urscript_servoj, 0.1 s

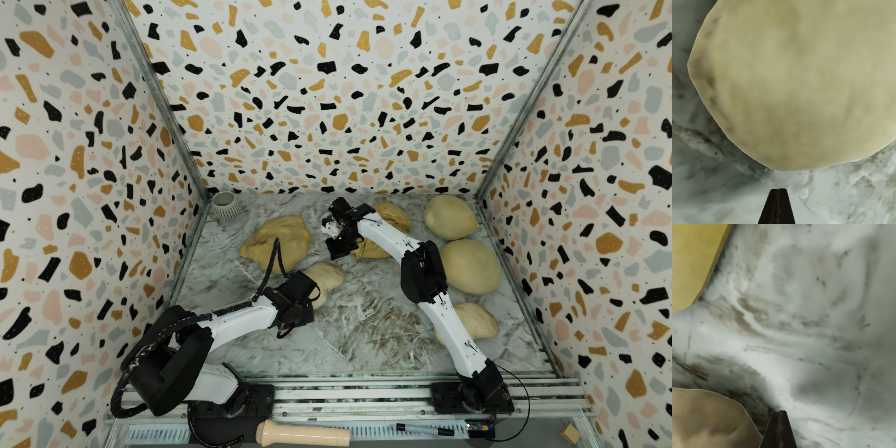R joints 34 151 137 -64 -17 7, 428 50 27, 1 36 -93, 49 -81 -31, 0. L joints -38 80 35 -26 -3 -47, 215 145 29, 29 -17 -94, 13 -97 21, 0. Camera -127 62 878, 64 -2 -77, -1 -100 2
servoj([0.6007, 2.6298, 2.3932, -1.1127, -0.2971, 0.1208]) # right
rq_move(255) # right
servoj([-0.6588, 1.3942, 0.6116, -0.4563, -0.0521, -0.8218]) # left
rq_move(255) # left

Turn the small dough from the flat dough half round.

servoj([0.5987, 2.6377, 2.4013, -1.1164, -0.2970, 0.1227]) # right
servoj([-0.6531, 1.4015, 0.6117, -0.4693, -0.0482, -0.8168]) # left
